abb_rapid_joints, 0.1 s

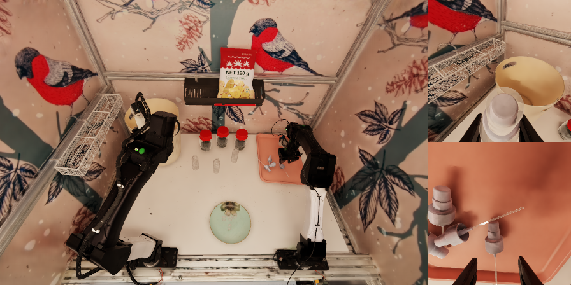R joints -3 140 126 -76 0 -10, 466 -334 58, -3 0 -100, 11 -99 0, 44. L joints -21 72 92 -51 -55 -27, 324 325 438, 74 60 -30, 62 -78 -1, 35. Camera -153 78 916, 66 -1 -75, 1 -100 3
T_ROB_R: MoveAbsJ [-3.4,140.1,125.7,-76.2,0.2,-9.9], vmax, fine, tool0;
T_ROB_R: g_MoveTo 43.9;
T_ROB_L: MoveAbsJ [-21.0,72.3,92.2,-51.5,-54.7,-26.9], vmax, fine, tool0;
T_ROB_L: g_MoveTo 35.5;

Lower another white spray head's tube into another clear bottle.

T_ROB_R: MoveAbsJ [-3.3,143.2,125.2,-74.6,0.2,-9.8], vmax, fine, tool0;
T_ROB_R: g_MoveTo 44.7;
T_ROB_L: MoveAbsJ [-18.0,74.6,91.5,-50.1,-61.5,-29.0], vmax, fine, tool0;
T_ROB_L: g_MoveTo 13.5;
